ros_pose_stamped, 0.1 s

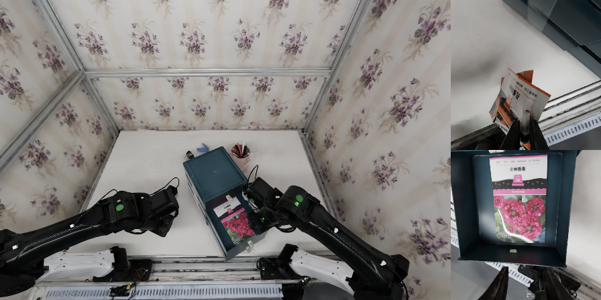R 105 -177 200, 18 21 -96, 48 -87 -10, 36. L 119 132 176, 29 -13 -95, -42 -91 -1, 9. Camera -140 -69 866, 65 -1 -76, -1 -100 0
right_pose: {position: {x: 0.1049, y: -0.1774, z: 0.2003}, orientation: {x: -0.961, y: -0.240, z: -0.115, w: 0.079}}
right_gripper: {position: 0.0356}
left_pose: {position: {x: 0.1190, y: 0.1318, z: 0.1757}, orientation: {x: 0.965, y: -0.211, z: 0.155, w: 0.031}}
left_gripper: {position: 0.0086}

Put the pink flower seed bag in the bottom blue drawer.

right_pose: {position: {x: 0.1049, y: -0.1774, z: 0.2002}, orientation: {x: -0.961, y: -0.240, z: -0.115, w: 0.079}}
right_gripper: {position: 0.0360}
left_gripper: {position: 0.0000}
